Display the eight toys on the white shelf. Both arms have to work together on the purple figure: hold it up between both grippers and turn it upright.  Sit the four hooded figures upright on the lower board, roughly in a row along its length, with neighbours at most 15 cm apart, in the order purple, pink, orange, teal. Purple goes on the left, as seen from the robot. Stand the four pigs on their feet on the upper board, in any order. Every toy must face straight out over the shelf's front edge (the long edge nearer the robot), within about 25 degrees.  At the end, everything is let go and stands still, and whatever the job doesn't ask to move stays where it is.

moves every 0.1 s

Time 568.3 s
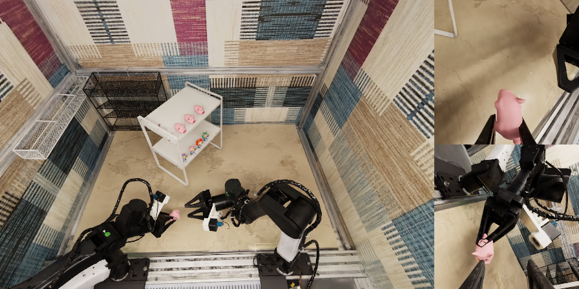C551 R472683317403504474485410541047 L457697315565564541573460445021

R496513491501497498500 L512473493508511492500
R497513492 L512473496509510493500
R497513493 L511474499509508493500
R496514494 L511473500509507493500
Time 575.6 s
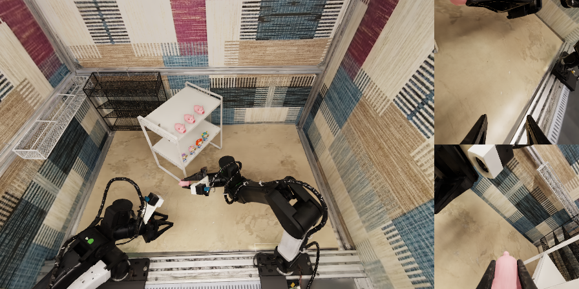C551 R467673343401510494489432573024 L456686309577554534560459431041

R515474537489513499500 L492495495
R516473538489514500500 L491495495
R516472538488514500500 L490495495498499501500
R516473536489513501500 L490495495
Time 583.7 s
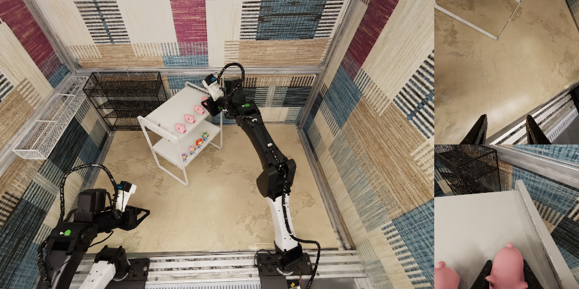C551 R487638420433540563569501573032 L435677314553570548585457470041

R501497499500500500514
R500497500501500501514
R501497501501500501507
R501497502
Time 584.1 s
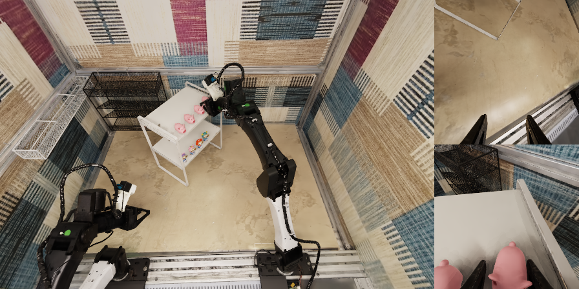C551 R487638419433540562569501573045 L435677314553570548585457470041

R501497502
R501497502
R501497502
R501497502
R500497501
R500497501
R499497501
R499497501
R499497500
R500498501
R500498501
R500498500
R499498499
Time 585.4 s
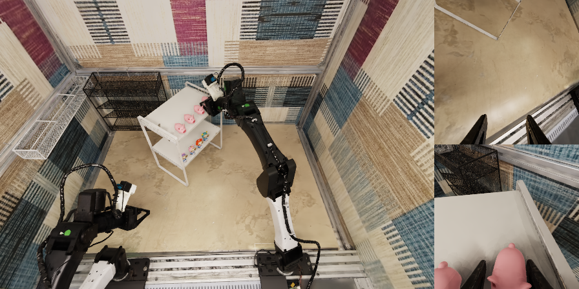C551 R486638419433540563569501573045 L435677314553570548585457470041

R499498499
R500498499
R504495496
R507491492
R510488489
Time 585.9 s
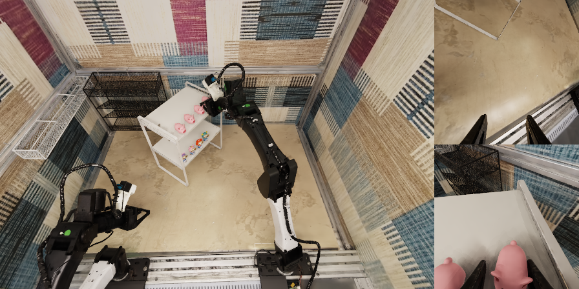C551 R487637418433540562568501573045 L435677314553570548585457470041

R511486488
R512488489
R511491490
R509494488499498499500
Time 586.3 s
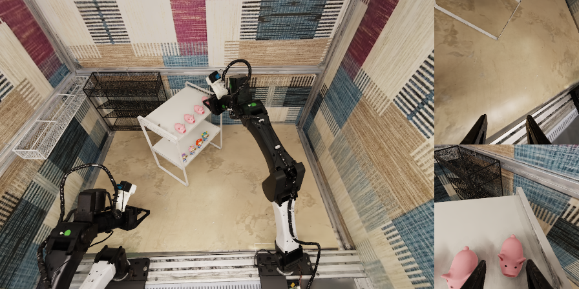C551 R491630414432538563569501573045 L435677314553570548585457470041

R508496485499497499500
R509498478498496498500
R511499473498495498500
R517501477498497499500
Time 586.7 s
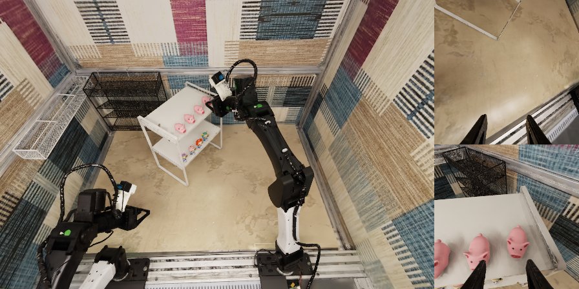C551 R494628407431538561567502575045 L435677314553570548585457470041

R521505485499499499500
R521508494
R517510499500501498500
R508509501
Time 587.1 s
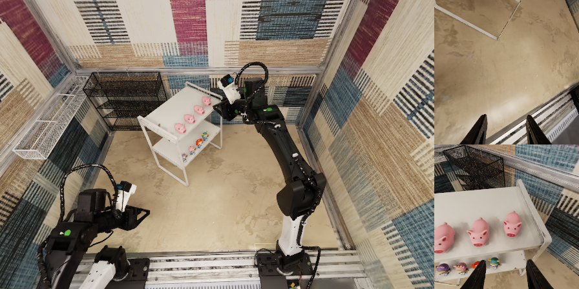C551 R501628403432539562568502574045 L435677314553570548585457470041

R506507500
R506505500
R508505499
R509504499501500499500
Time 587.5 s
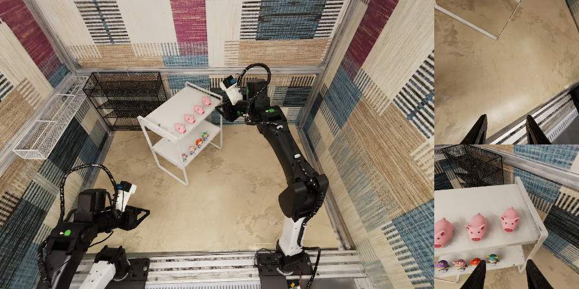C551 R503629403432539562568502573045 L435677314553570548585457470041

R508505499
R508505499
R505504500
R503505501
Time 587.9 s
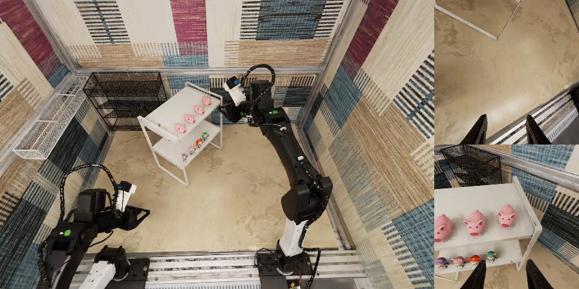C551 R506628402432539563568501573045 L435677314553570548585457470041

R500505502
R499506502
R499506502
R499506502
R500506502
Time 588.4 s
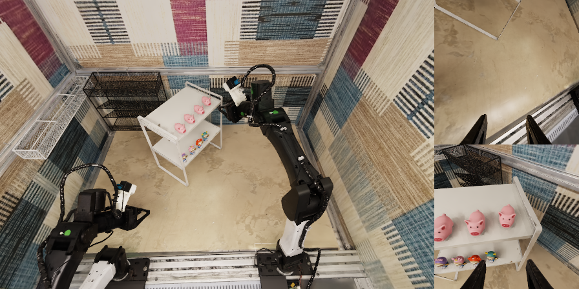C551 R506628402432538563568501573045 L435677314553570548585457470041

R500506502
R500506503
R500506503
R500506503
R500506502
R499506502
R499506502
R499505502
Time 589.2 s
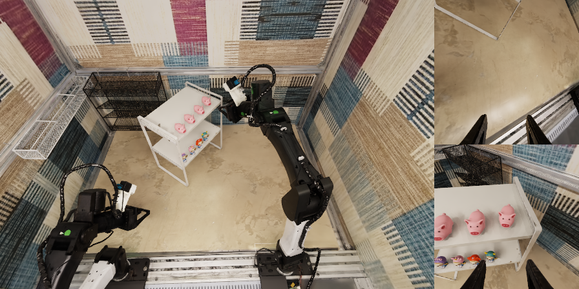C551 R506628402432538562568500574045 L435677314553570548585457470041

R499505502
R500504501
R500502500
hold
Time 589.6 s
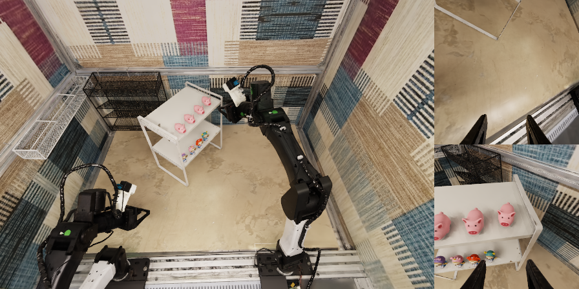C551 R506630402432539562568501574045 L435677314553570548585457470041

hold
hold
hold
hold
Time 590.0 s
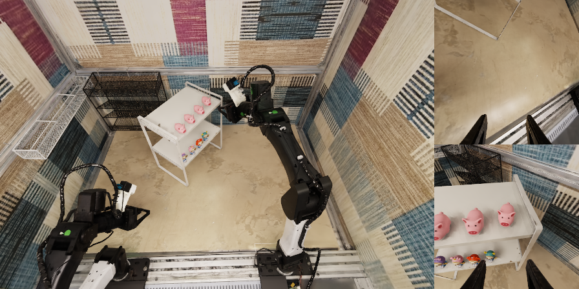C551 R506630402432539562568501574045 L435677314553570548585457470041

hold
hold
hold
hold
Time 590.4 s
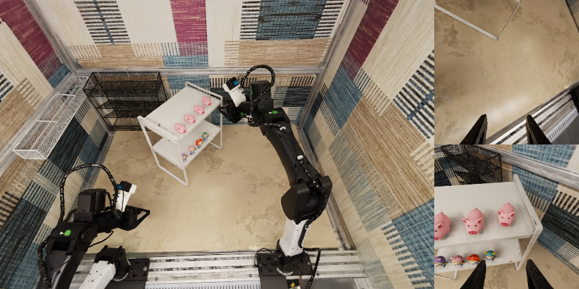C551 R506630402432539562568501574045 L435677314553570548585457470041

done
